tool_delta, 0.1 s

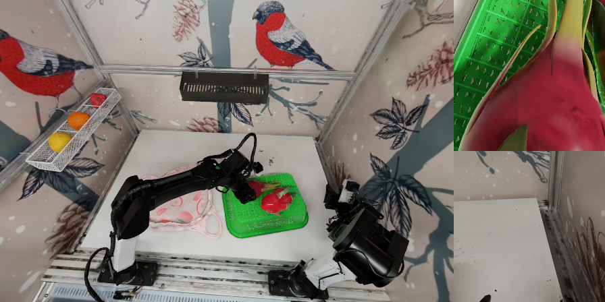R 455 686 365, 12 20 97, 99 1 -13, 44. L 90 679 349, 56 82 12, 44 -17 -88, 80. Camera 814, 0 77 64, 100 0 0

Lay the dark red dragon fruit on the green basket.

R500500500500500500501 L507498498499503500459
